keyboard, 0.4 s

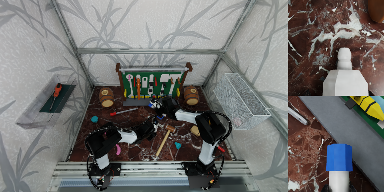R 98 806 539, -52 63 58, 61 -20 76, 22. L 73 868 367, 48 74 48, 68 4 -73, 58. Camera 883, 1 77 64, 100 -1 0

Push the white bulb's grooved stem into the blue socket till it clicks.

R> x22 L> x4
